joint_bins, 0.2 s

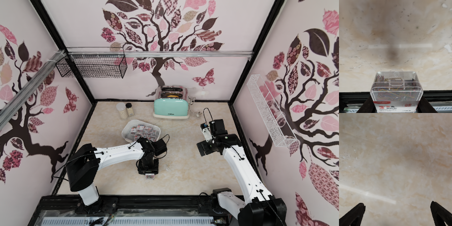R joints 7 64 55 -57 0 -14, 252 -270 170, 40 5 -92, 34 -94 9, 93. L joints -56 103 70 -62 9 -56, 144 44 68, -16 -1 -99, 0 -100 1, 48. Camera -117 -63 890, 64 0 -77, 0 -100 0

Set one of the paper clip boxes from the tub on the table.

128 128 128 128 128 128 255 128 128 128 128 128 128 85
